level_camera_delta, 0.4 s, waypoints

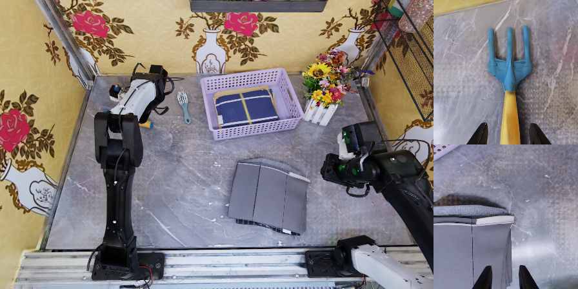R 304 678 307, -8 92 37, 96 17 -22, 27. L -316 778 586, -63 76 15, 24 0 97, 41. Camera 839, -1 86 51, 100 1 0

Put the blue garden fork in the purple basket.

R500500500500500500501 L494548505502500499491
